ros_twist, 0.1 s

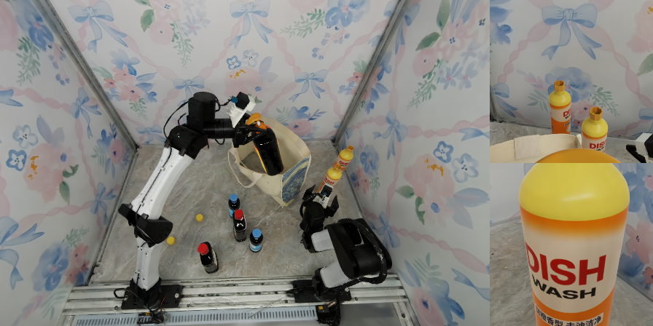R 336 -371 138, 81 -57 -11, -58 -82 1, 87. L 390 -91 463, 17 -97 -17, -99 -17 0, 34. Camera -90 -32 918, 61 -1 -80, -3 -100 -1

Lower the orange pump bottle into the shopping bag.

right_twist: {linear: {x: 0.000, y: 0.000, z: 0.000}, angular: {x: 0.00, y: 0.00, z: 0.00}}
right_gripper: {position: 0.088}
left_twist: {linear: {x: -0.004, y: 0.002, z: 0.006}, angular: {x: -0.03, y: -0.01, z: -0.02}}
left_gripper: {position: 0.000}
